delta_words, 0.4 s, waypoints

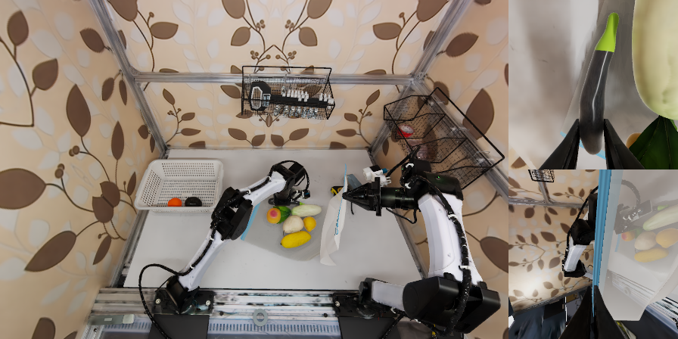R 277 565 358, -86 41 31, 38 91 -15, 3. L 115 854 519, 3 98 21, -1 21 -98, 30. Camera 889, 0 78 63, 100 0 0

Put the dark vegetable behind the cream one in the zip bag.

R right 0 tipaway 0 close 3 L right 2 up 5 away 3 tipaway 1 tipright 1 close 5
